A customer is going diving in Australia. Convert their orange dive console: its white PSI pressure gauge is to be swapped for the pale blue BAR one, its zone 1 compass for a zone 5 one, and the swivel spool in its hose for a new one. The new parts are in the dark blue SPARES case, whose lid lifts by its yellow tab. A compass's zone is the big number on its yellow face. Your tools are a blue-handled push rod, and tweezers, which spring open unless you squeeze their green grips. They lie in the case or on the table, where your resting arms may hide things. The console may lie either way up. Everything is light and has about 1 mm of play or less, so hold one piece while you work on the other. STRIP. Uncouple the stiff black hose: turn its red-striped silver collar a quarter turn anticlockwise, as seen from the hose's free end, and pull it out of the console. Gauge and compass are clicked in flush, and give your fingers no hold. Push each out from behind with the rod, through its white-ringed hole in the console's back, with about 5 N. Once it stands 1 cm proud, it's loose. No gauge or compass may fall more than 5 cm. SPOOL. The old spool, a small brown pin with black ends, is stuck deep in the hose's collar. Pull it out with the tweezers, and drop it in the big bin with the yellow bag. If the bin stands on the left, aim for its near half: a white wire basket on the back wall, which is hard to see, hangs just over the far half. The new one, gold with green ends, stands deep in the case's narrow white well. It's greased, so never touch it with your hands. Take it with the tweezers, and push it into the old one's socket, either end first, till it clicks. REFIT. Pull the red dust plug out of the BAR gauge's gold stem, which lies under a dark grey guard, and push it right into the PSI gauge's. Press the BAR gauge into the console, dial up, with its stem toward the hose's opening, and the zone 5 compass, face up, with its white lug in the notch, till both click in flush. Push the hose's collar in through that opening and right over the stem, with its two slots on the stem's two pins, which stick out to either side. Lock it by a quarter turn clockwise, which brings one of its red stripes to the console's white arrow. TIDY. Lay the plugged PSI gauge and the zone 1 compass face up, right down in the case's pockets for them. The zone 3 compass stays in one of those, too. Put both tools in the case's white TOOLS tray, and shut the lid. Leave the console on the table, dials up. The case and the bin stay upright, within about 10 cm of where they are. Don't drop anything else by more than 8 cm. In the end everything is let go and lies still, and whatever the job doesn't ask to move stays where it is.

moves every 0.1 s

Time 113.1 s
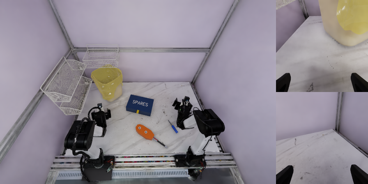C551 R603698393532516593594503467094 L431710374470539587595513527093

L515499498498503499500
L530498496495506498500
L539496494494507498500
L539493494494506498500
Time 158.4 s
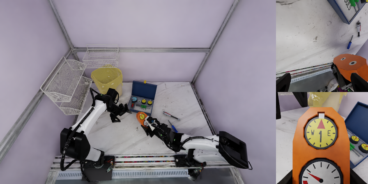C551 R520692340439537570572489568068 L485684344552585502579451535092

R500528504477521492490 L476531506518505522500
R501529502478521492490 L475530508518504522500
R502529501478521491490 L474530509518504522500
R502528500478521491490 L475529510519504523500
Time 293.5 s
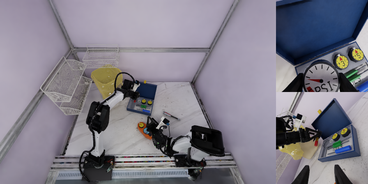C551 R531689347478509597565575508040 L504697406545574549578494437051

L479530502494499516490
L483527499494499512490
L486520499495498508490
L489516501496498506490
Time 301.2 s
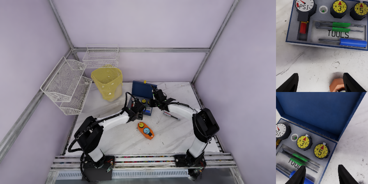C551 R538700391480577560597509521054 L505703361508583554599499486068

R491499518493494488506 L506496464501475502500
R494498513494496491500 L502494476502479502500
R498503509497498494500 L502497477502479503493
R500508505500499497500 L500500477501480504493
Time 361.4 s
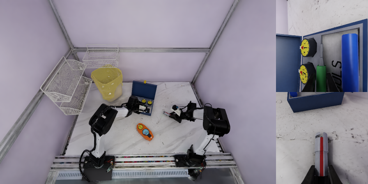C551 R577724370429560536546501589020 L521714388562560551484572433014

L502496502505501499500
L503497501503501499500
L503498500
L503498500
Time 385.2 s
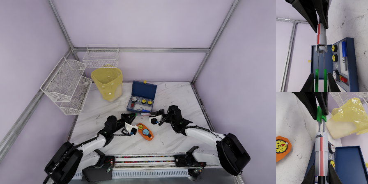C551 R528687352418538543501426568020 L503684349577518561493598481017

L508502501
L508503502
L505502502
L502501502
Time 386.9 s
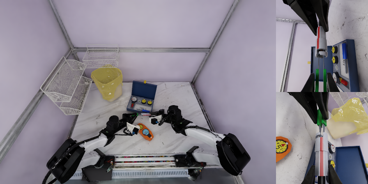C551 R528687352418538542501426568020 L505684349577518561493598480015

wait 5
L496501500
L492501499
L488500499
L486501497
L482502496
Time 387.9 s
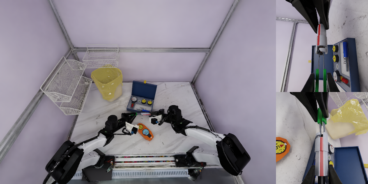C551 R528686352417537543502426567019 L503683350577517562494598480015

R501503499 L481503495
R501503499 L481504494
R501503499 L488506493
R501504499 L490508493
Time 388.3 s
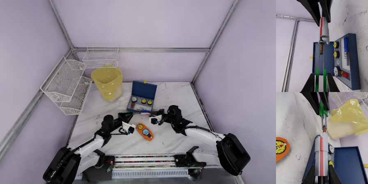C551 R528686352418537543502426567019 L498682350576516562495598481015

R501503499 L491508494
R501503500 L489507494
L490508493499502501500
L491510491498503502500
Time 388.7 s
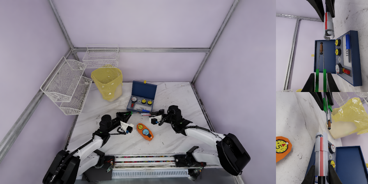C551 R528687352418538542501427568020 L495680351576515564496598482015

L492512491497503502500
L495512492497503502500
L497512492497503502500
L499513492497503502500
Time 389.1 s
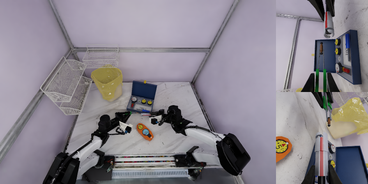C551 R528687352418538542501427568020 L493680350576515563496598482015

L499513493497503502500
L498512493498502502500
L498512493498502502500
L499510495498502502500
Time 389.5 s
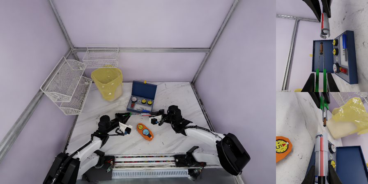C551 R528687352418538542501427568019 L493683349577517562495598481015

L500505497
L500502498
hold
hold
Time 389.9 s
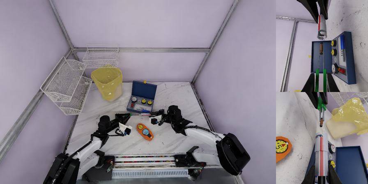C551 R528687352418538542501426568019 L493683348578517561494598480015

hold
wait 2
L490483512501496500500
L479466524501493500500
L472449534503491500500
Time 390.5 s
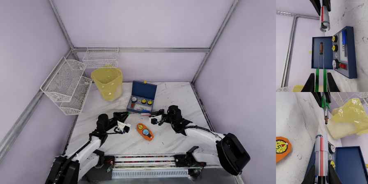C551 R528687352418538542501426568019 L488679353574518565495598480015

L472439537503491501500
L473446534501492501500
L473452532499493502500
L472457533498493502500
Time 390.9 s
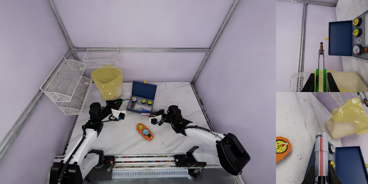C551 R528687352418538542501426568019 L478659365566513574496599485015

L472457534497492501500
L472459535498492501500
L470463537498491502500
L470474536498491503500
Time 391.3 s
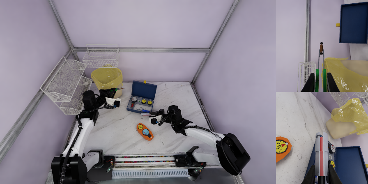C551 R528687352418538542501426568019 L468645377557514581497599485015

L471482535498491503500
L475489530499492503500
L474492531499491503500
L471493534500490504500
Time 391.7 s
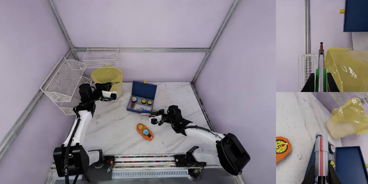C551 R528687352418538542501426568019 L459643386551517584495598482015

L470493535501489504500
L468497536501488505500
L467500536501488505500
L467500536502488505500
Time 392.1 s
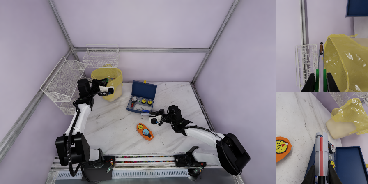C551 R528687352418538542501426568019 L450645397542521588494598480015

L474497528502490505500
L478494525503491505500
L481490522504492504500
L481490522504492504500
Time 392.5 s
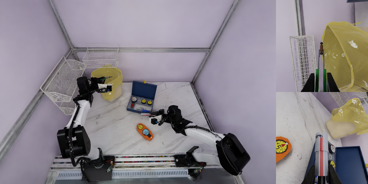C551 R528687352418538542501426568019 L445647403535523591492597478015

L482493520504493503500
L484492518504494503500
L486490516504495503500
L487487515505495503500
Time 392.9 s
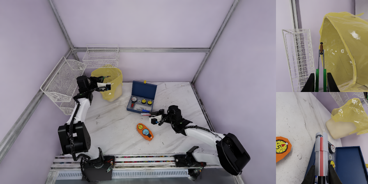C551 R528687352418538542501426568019 L441648406531525592491597477015

L488487514505495503500
L489489514505495503500
L488489514504495503500
L490488512505496502500
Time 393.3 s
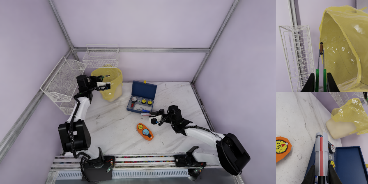C551 R528687352418538542501426568019 L439649409529525592490597477016

L492487510505496502500
L494488508504497502500
L495488508504497502500
L495488508504497502500
